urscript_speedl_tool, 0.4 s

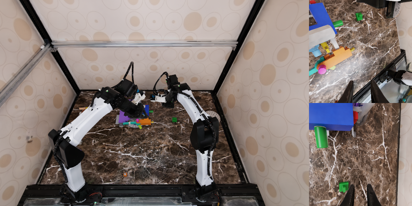R 62 714 582, -33 88 34, 3 -35 94, 21. L -54 633 429, 57 82 9, 79 -51 -34, 27. Camera 888, 1 77 64, 100 -1 0

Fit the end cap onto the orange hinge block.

speedl(in_tool([-0.097, -0.011, 0.094, 0.36, -0.96, 0.06]), a=5) # right
rq_move(198) # right
speedl(in_tool([0.000, 0.000, 0.000, 0.00, 0.00, 0.00]), a=5) # left
rq_move(183) # left
